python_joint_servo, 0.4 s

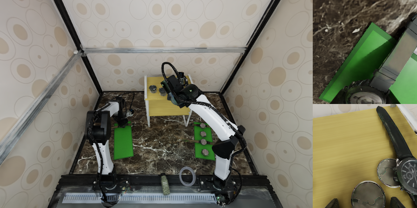R joints 45 110 128 -70 43 39, 403 -72 349, 79 -16 -60, -18 -98 3, 58. L joints -1 116 81 -54 -2 45, 377 308 29, 0 4 -100, -70 -71 -3, 44. Camera -119 53 876, 64 0 -77, 0 -100 1
right.servo_j([0.793, 1.919, 2.231, -1.216, 0.742, 0.682])
right.gripper.move(0.058)
left.servo_j([-0.010, 2.024, 1.419, -0.951, -0.033, 0.781])
left.gripper.move(0.044)

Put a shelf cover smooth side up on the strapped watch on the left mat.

right.servo_j([0.773, 1.891, 2.170, -1.157, 0.707, 0.647])
right.gripper.move(0.057)
left.servo_j([-0.005, 2.029, 1.399, -0.920, -0.032, 0.786])
left.gripper.move(0.040)
